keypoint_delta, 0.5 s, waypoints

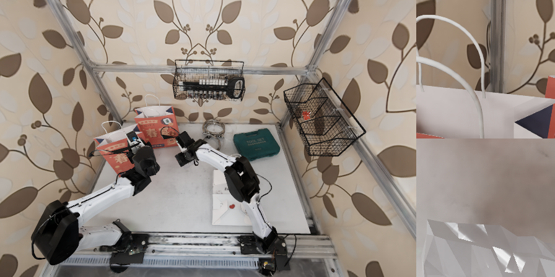R -117 804 521, -29 87 39, 81 0 58, 79. L -331 593 468, -64 1 77, 77 1 64, 24. Camera 891, 0 77 63, 100 0 0

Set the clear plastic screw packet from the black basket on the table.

R455550498502500495481497503 L500500500503500503496500497
